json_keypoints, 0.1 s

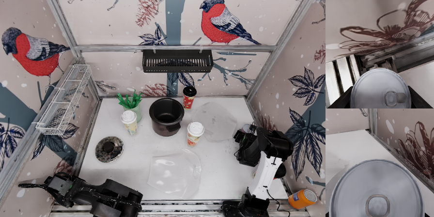R 418 -452 17, 82 -46 -33, -49 -87 1, 74. L 79 537 56, 19 54 -82, 94 -33 0, 71. Camera -105 87 908, 63 0 -77, 0 -100 0
{"right": {"points": [319.2, -396.5, 56.8, 440.8, -410.9, 16.8, 395.3, -492.7, 17.6]}, "left": {"points": [56.2, 472.8, 154.4, 122.0, 521.9, 55.8, 36.1, 552.3, 55.6]}}

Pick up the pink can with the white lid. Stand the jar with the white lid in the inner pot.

{"right": {"points": [318.1, -392.5, 71.0, 427.5, -425.3, 25.8, 401.5, -471.0, 26.7]}, "left": {"points": [53.8, 463.8, 168.9, 98.3, 512.5, 65.5, 50.9, 529.5, 65.4]}}
